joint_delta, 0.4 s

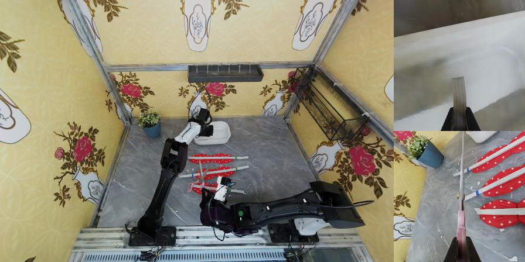R joints 88 93 53 -6 52 88, 143 74 148, 80 40 -45, 0 -74 -67, 9. L joints -24 151 134 -41 10 -15, 564 24 39, 41 -36 -84, -27 -93 26, 12. Camera -124 100 851, 66 0 -75, -2 -100 -2

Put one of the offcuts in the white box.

R500500500500500500491 L500519516517481497488
